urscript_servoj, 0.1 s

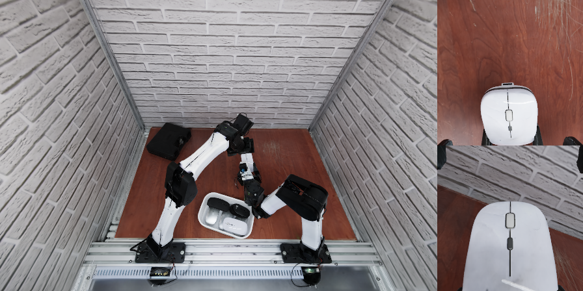R joints 49 114 34 76 52 -21, 368 -88 123, 100 -6 -6, -3 -91 42, 56. L joints -40 126 129 -63 6 -40, 404 -52 203, 31 -39 -87, -8 -92 39, 78. Camera -111 83 882, 63 -2 -78, 0 -100 2
servoj([0.8604, 1.9875, 0.5943, 1.3185, 0.9077, -0.3667]) # right
rq_move(100) # right
servoj([-0.7010, 2.1941, 2.2566, -1.1046, 0.0980, -0.6996]) # left
rq_move(38) # left

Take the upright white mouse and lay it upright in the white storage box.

servoj([0.8828, 1.9836, 0.6275, 1.3265, 0.9675, -0.3707]) # right
rq_move(142) # right
rq_move(37) # left
